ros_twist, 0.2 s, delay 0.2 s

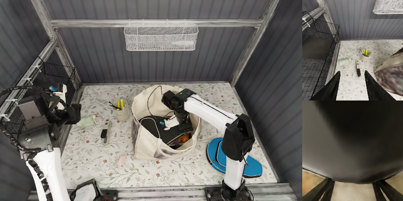R 300 -131 133, 9 -25 -96, 99 14 6, 78. L 262 356 361, 86 -1 -51, -1 -100 0, 54. Camera -137 53 865, 64 -2 -77, -2 -100 0

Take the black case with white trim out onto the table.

right_twist: {linear: {x: 0.001, y: -0.003, z: -0.001}, angular: {x: 0.00, y: -0.02, z: 0.00}}
right_gripper: {position: 0.037}
left_twist: {linear: {x: 0.000, y: 0.000, z: 0.000}, angular: {x: 0.00, y: 0.00, z: 0.00}}
left_gripper: {position: 0.054}
